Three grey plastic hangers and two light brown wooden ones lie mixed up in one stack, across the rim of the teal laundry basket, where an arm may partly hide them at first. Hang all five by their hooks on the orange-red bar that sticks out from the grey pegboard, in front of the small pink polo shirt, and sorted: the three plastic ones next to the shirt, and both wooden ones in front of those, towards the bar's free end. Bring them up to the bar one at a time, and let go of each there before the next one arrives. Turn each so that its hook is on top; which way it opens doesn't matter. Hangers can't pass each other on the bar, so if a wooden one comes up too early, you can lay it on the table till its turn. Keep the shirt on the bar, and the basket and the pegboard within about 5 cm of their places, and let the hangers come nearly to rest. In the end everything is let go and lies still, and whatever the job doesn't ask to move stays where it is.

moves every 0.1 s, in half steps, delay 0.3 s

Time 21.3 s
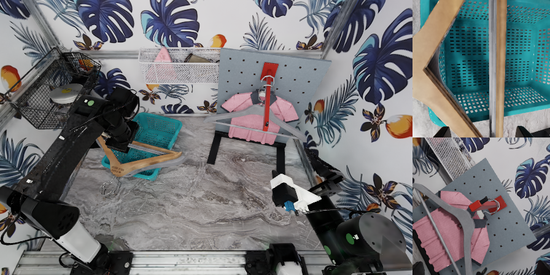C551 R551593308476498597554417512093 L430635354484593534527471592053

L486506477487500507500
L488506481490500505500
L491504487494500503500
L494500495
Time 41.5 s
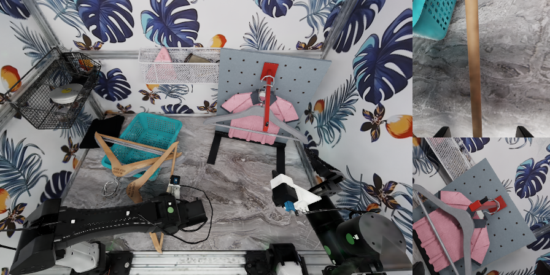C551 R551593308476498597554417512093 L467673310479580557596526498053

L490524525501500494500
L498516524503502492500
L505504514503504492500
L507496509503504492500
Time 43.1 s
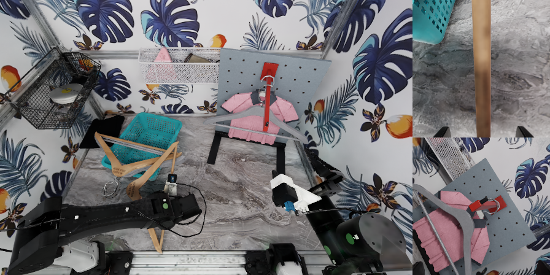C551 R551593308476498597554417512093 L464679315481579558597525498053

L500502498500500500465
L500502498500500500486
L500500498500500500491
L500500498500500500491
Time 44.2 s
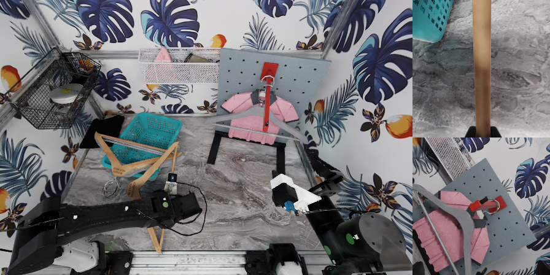C551 R551593308476498597554417512093 L464677315481581555597524498010

L483462492489500509491
L482478494493500509491
L486486499497500508491
L492486503
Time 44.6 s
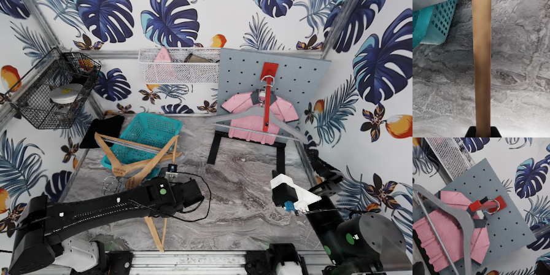C551 R551593308476498597554417512093 L466667315482586548598521499010

L495486506
L497486508
L499488508
L497492506
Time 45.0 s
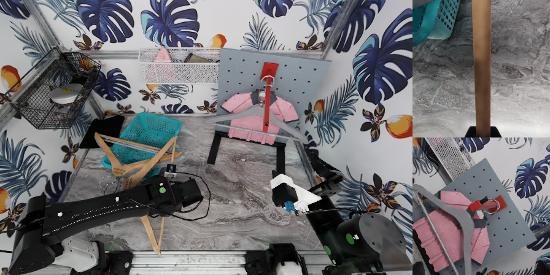C551 R551593308476498597554417512093 L465667314480587546597523499010

L498496504
hold
hold
hold
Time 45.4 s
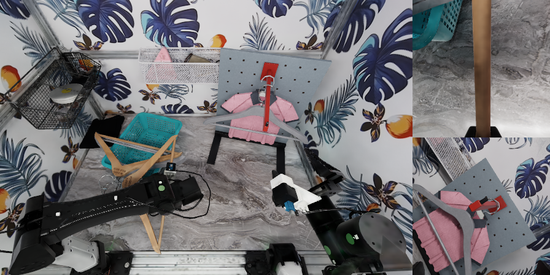C551 R551593308476498597554417512093 L465665315480587546597523499010

hold
hold
hold
hold
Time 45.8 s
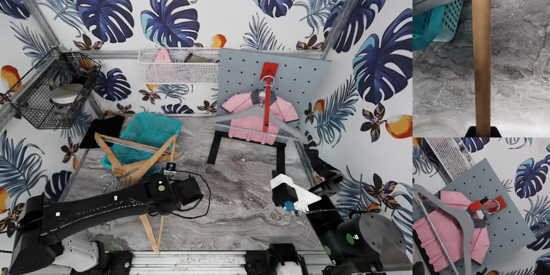C551 R551593308476498597554417512093 L465665315479586546597524499010

hold
hold
hold
L511496491498514504491
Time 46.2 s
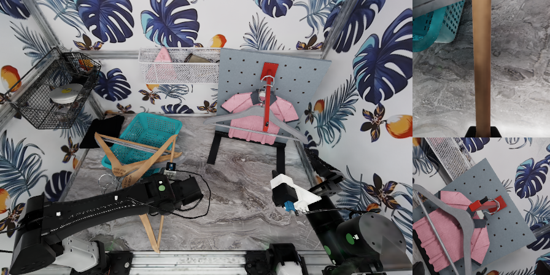C551 R551593308476498597554417512093 L464665315479586547597524499010

L520492480495530508491
L540486459493550511491
L553482443491566515491
L569480424489578515491
L574484414485584515491
L579500405477588514491
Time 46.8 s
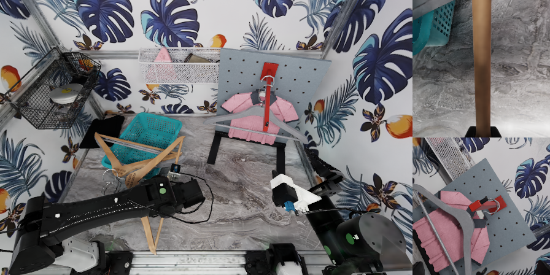C551 R551593308476498597554417512093 L468664312483586548595528485010

L579514399471590513491
L586538397461590513491
L596552396453590508491
L603572407446586503491
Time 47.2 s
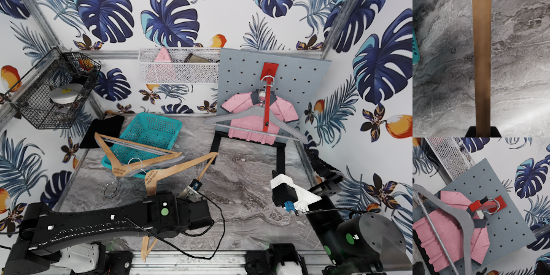C551 R551593308476498597554417512093 L478660302495587549581532451010

L608586415440584499491
L604590441442588495491
L602588465447592487491
L580566525466576479491
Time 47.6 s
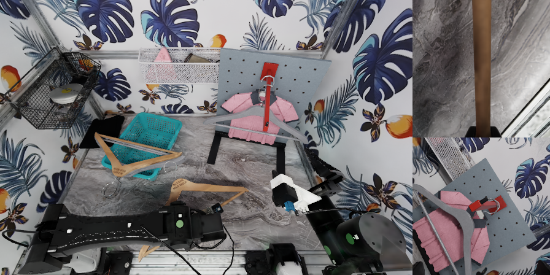C551 R551593308476498597554417512093 L490669288503596529546524415010

L566548568483558470491
L545546560490538473491
L525562534494524479491
L514568497491516489491
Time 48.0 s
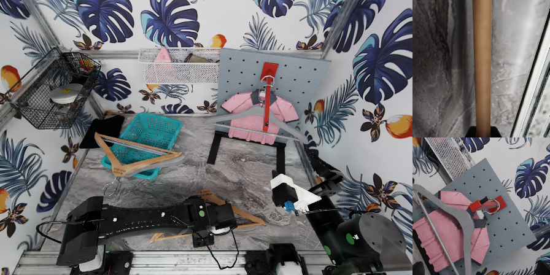C551 R551593308476498597554417512093 L499684289506600506512505401010

L514562477489512491491
L520544478489508489491
L518534478491506489491
L518524478491506489491
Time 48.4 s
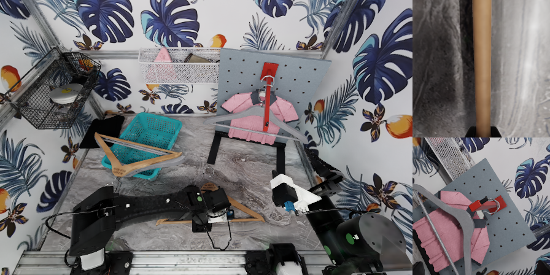C551 R551593308476498597554417512093 L499693298510599505503505400010

L514518477491504491491
L510516477489504493491
L508514477488504495491
L508514477488504495491
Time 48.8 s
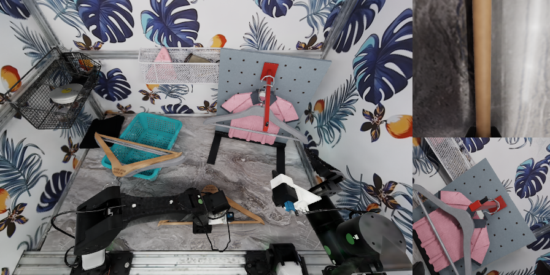C551 R551593308476498597554417512093 L500697298512599505502505400010

L508512477488504495491
L506510478490502495491
L504506482492502497491
L501506484492502499491
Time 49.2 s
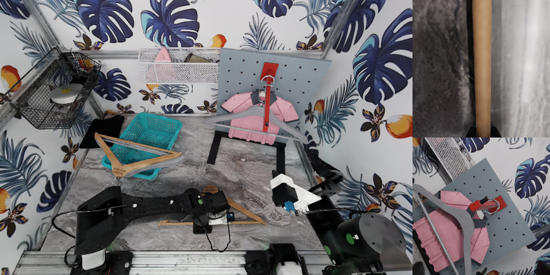C551 R551593308476498597554417512093 L501698298513599504501504400010

L501504484492502499491
L499504484492502499491
L501502484494502499491
L499502486494502499524
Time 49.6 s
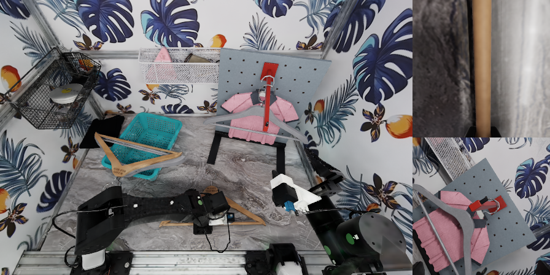C551 R551593308476498597554417512093 L501698297514599503501503400010

L499504486494502499524
L497502492496500502519
L495502506
L495504508
L495502508
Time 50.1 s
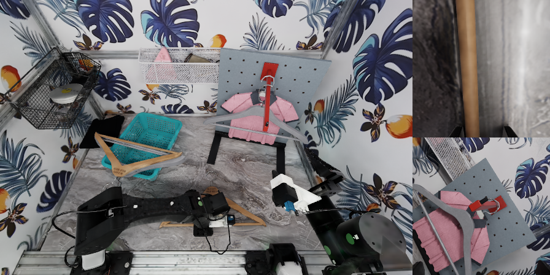C551 R551593308476498597554417512093 L502698295515599499500499400031

L495502508
L495482508504498502521
L495462508504498502521
L488434521508490503511
L483406537512482499500
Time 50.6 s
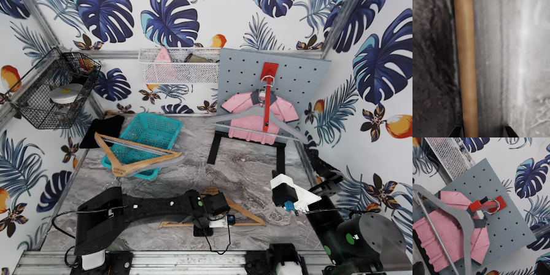C551 R551593308476498597554417512093 L502698294515599498499498400037

L465392557516456495500
L445386571519432492500
L423394594519404492500
L402410604518388496500
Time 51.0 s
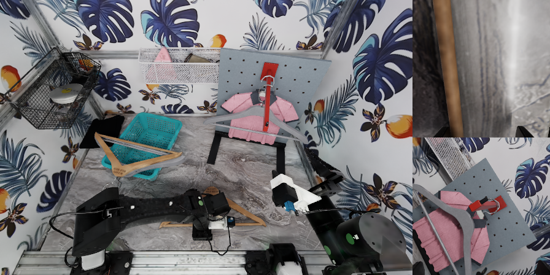C551 R551593308476498597554417512093 L500694291513599493500493400053

L394422607518378500500
L392424607518372500500
L392422609518370498500
L386420608518368498500
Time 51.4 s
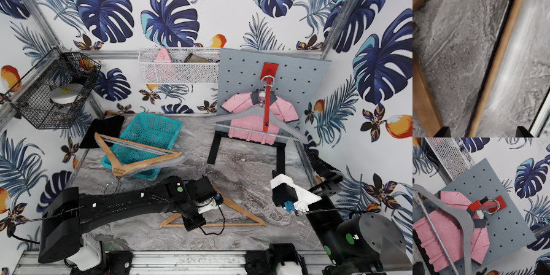C551 R551593308476498597554417512093 L491680300519598501539493408053

L380418608520368498500
L378412606522368498500
L380404604524370498500
L376398601524368496500
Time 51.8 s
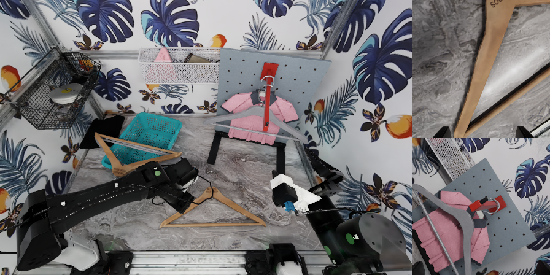C551 R551593308476498597554417512093 L477671312517598511584492446053

L371400595524368498500
L365402590524368498500
L366402586524370500500
L364406582522370502500
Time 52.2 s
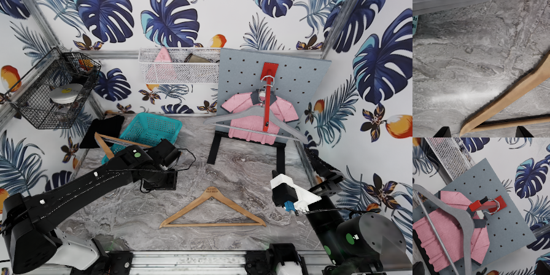C551 R551593308476498597554417512093 L463661325510598520599489504053

L368418581518376504500
L373432575514382505500
L382446562511398507500
L393452551511410509500
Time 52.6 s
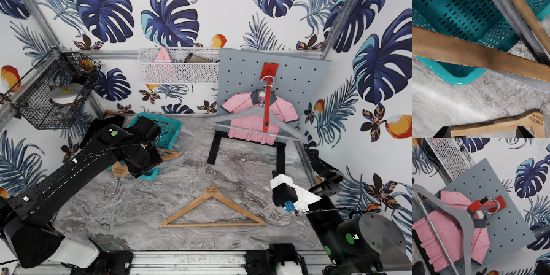C551 R551593308476498597554417512093 L449649338502596527579482559053

L409460534511430513500
L421464525511444515500
L434470514511462517500
L443472509511474517500
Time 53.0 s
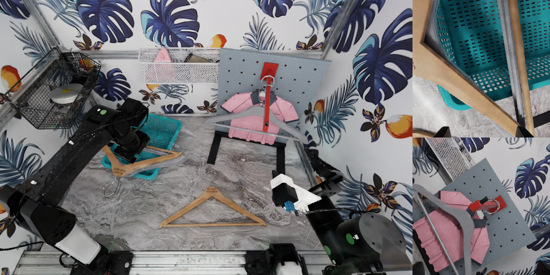C551 R551593308476498597554417512093 L439644348494596526547479586053

L449474507510480519500
L451474510512484519500
L453474512512486519500
L453474512512486519500
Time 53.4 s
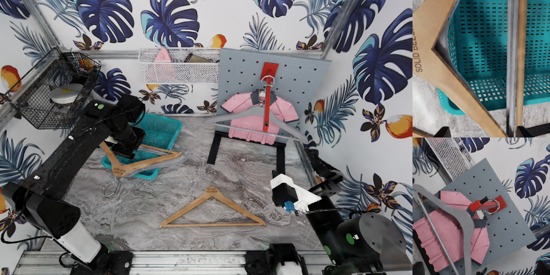C551 R551593308476498597554417512093 L435642350491597524531480593053

L457476510511488517500
L465482507509492515500
L476488504507496513500
L484492503505498510500
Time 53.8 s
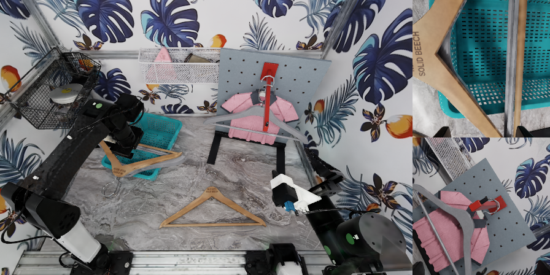C551 R551593308476498597554417512093 L432641350488596525527479594053

L490494501503500506500
L496494500
L500496498
L502496498
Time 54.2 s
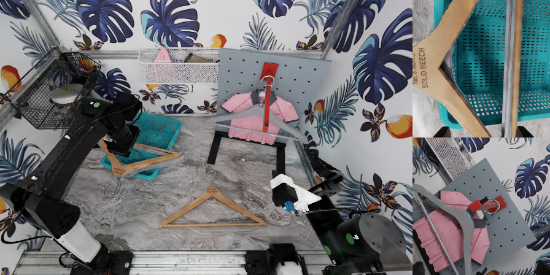C551 R551593308476498597554417512093 L429640351482594527526478594053

L502498498
L502498498
L502498498
hold
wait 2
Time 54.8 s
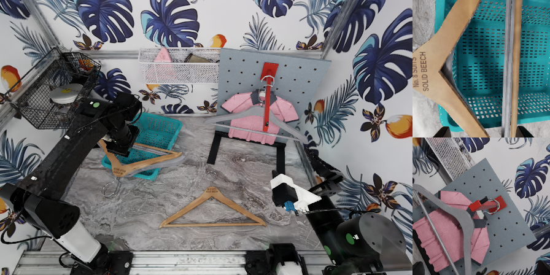C551 R551593308476498597554417512093 L428639351480594528526478594053

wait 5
L503514512496500498500
L504524526494500497500
L505546553490500495500
L507566577487500493500
L510576593487502493500
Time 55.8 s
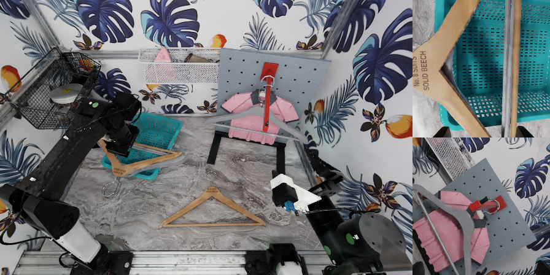C551 R551593308476498597554417512093 L429639351481594528526478594053

L512576595487504491500
L511566577491504491500
L509560559495502493500
L507558537496502496500
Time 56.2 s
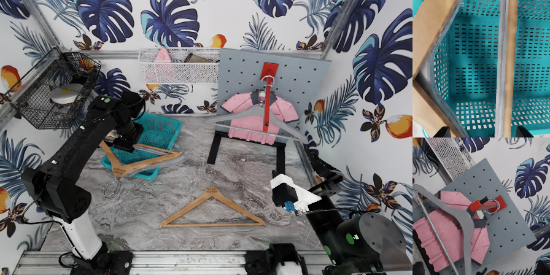C551 R551593308476498597554417512093 L429647359483596521525483595053

L507558529
L504560520
L502560518
L500540518
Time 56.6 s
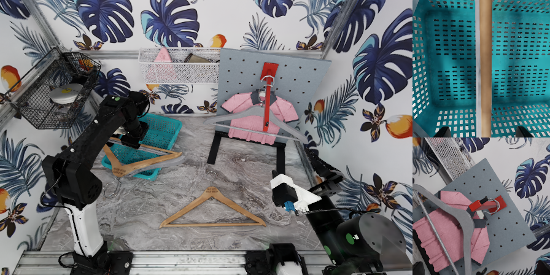C551 R551593308476498597554417512093 L430656369486597519526485595053

L501528516
L499518514
L497518510
L497520506
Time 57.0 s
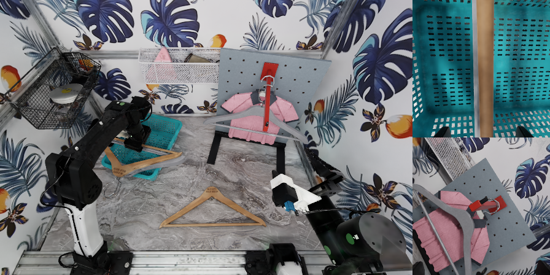C551 R551593308476498597554417512093 L431662370487597518527486595053

L497520506
L498518504
L498514504
L498506502
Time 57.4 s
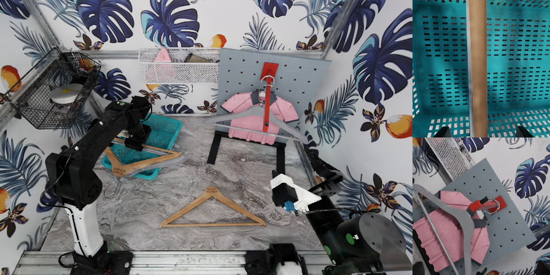C551 R551593308476498597554417512093 L431662371488597519527485595053

hold
hold
hold
hold
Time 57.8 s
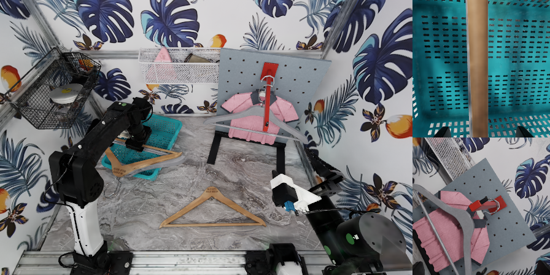C551 R551593308476498597554417512093 L430665371487598517527486595053

L500498500500500500460
L500498500500500500460
L500498500500500500465
L502498500502500500486
L502498502502500500491
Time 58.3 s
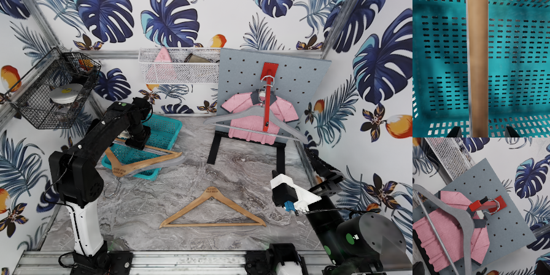C551 R551593308476498597554417512093 L430665371487598517527487595025

L502498502502500500491
L502498500500500500491
L496480482490500503491
L491460461480500504491
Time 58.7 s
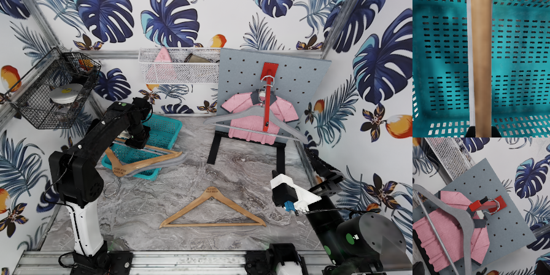C551 R551593308476498597554417512093 L430665371487598517527487595010

L507438463486518505491
L523426464491534505491
L544450430485560509491
L563470399481582510491
L572490370477596514491
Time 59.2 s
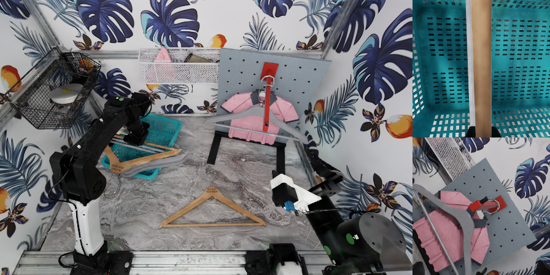C551 R551593308476498597554417512093 L431658371487598516529488595010

L568484364481602512491
L563478377489604509491
L560482389491604509491
L561488403495604510491
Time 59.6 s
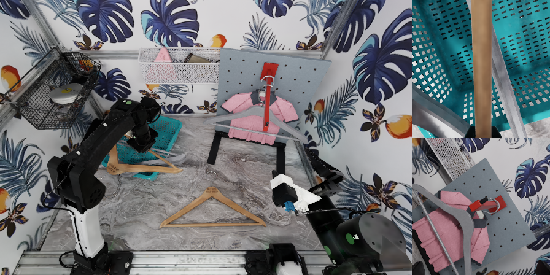C551 R551593308476498597554417512093 L441657357488599511563499578010

L560494409497606510491
L562494415499606510491
L561490421501606508491
L565486429505604509491
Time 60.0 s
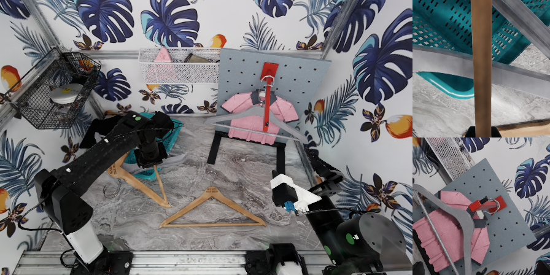C551 R551593308476498597554417512093 L453656339489599510593507535010

L564486431507604509491
L568486432509606507491
L572486434511606507491
L578490433512606503491
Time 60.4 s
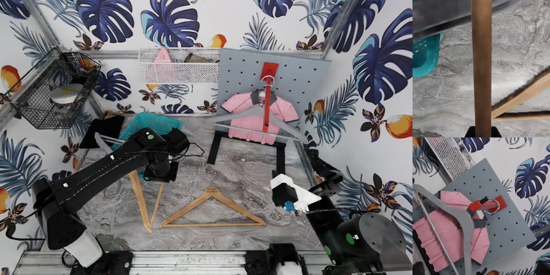C551 R551593308476498597554417512093 L465657325492599512598510482010

L582496433510606501491
L589512430503608494491
L595526426497608490491
L609556423483606482491
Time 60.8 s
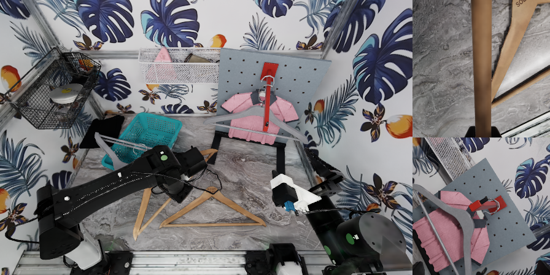C551 R551593308476498597554417512093 L476657314496599516578513439010

L621582423472604475491
L611612454466582475491
L596626482464560473491
L564618498474536478491
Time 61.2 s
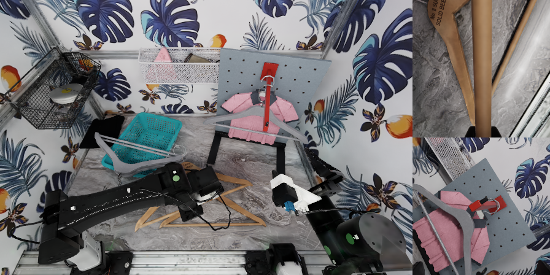C551 R551593308476498597554417512093 L489661302507599512537509407010

L540604506482520482491
L522572500491512485491
L520552496495508488491
L516536495497506490491
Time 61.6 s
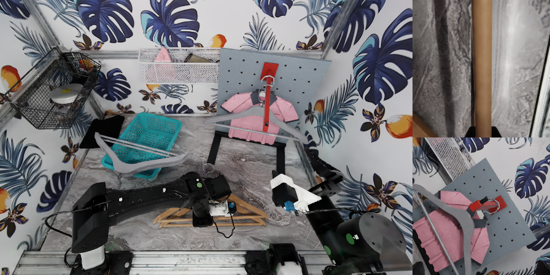C551 R551593308476498597554417512093 L501684297512599489505488401010

L510532495497504494491
L507522495497502494491
L507512495496502496491
L509504495497502494491
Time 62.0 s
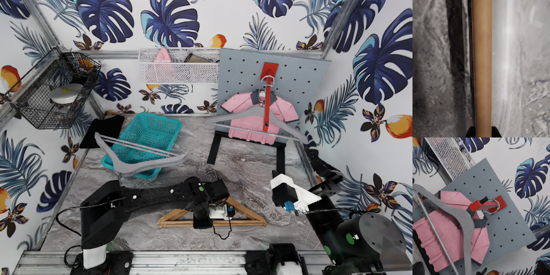C551 R551593308476498597554417512093 L501693297514598486501486401010

L507502495496502496491
L507502495
L505502494
L503502494
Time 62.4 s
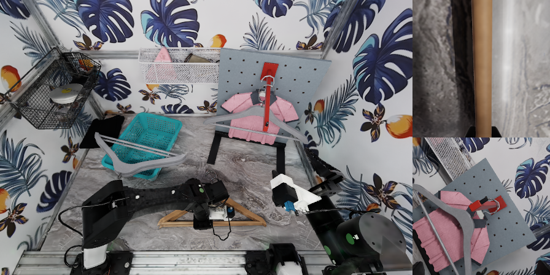C551 R551593308476498597554417512093 L501695297514598486501486401010

L502502496
L500502496
L498502496
L499502494
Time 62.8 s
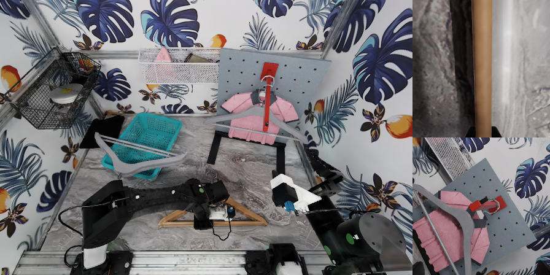C551 R551593308476498597554417512093 L502695297516598486501485401010

L499502494
L499500494
L499500494
L499500494
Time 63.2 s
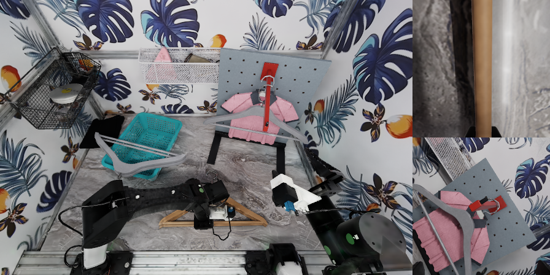C551 R551593308476498597554417512093 L502695297516598486500485401010

L499500494
L499500494
L498500496
L498500496
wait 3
L500500498498500500524
L500500498498500500524
L500500502502500500519
L497502510506498503500
L495502512508498503500
L497502514508498503500
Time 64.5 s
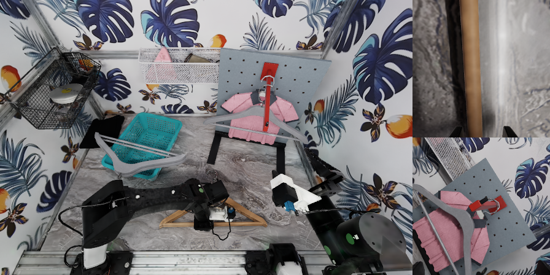C551 R551593308476498597554417512093 L503695295517597482499482402031

L497482516508498503521
L498460518506498503521
L492430521506492501511
L489406529506484499500
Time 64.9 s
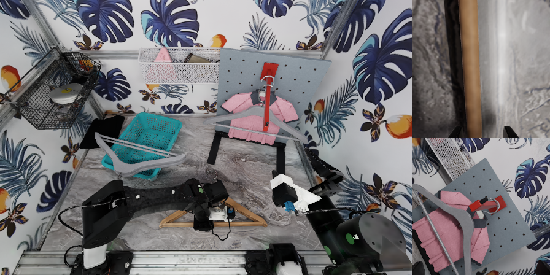C551 R551593308476498597554417512093 L502695295517597482499482402037

L464402541508458499500
L445402551510436499500
L424412561510410499500
L408426564510394501500
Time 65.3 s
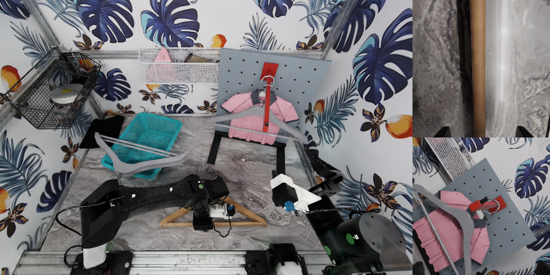C551 R551593308476498597554417512093 L501690297515598484503483401053

L403436570508382501500
L405438574508378501500
L407438576508376499500
L405438578508374497500
